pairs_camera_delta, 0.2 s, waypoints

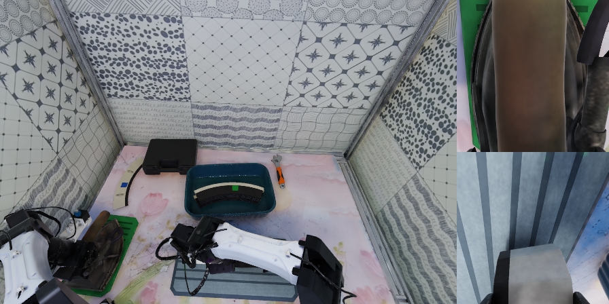R -3 322 695, 26 45 85, -10 -86 49, 55. L -445 313 672, 1 50 86, 100 8 -6, 74. Camera 820, 2 -69 -72

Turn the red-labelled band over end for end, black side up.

R: position x=-23 y=+3 z=+6 rotation rx=-1.4 ry=-0.5 rz=-0.2 grip=-11 | L: position x=+0 y=+0 z=+0
